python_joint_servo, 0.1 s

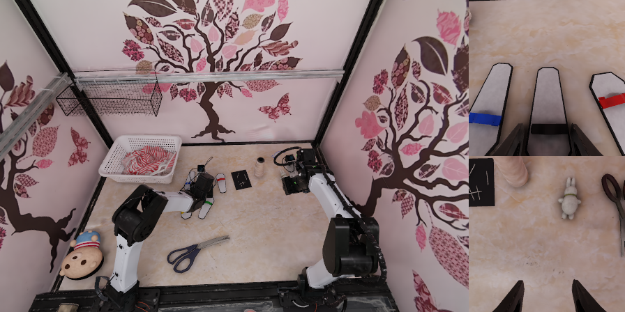R joints -2 88 67 -46 -5 -12, 356 -299 138, 41 8 -91, 19 -98 0, 52. L joints -35 123 67 11 -26 -22, 460 77 20, 78 0 -63, -2 -100 -3, 51. Camera -128 -49 894, 66 -3 -75, -4 -100 0
right.servo_j([-0.032, 1.539, 1.176, -0.797, -0.094, -0.204])
right.gripper.move(0.052)
left.servo_j([-0.609, 2.140, 1.162, 0.188, -0.448, -0.385])
left.gripper.move(0.051)

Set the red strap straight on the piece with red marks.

left.servo_j([-0.568, 2.046, 1.165, 0.161, -0.311, -0.249])
left.gripper.move(0.052)
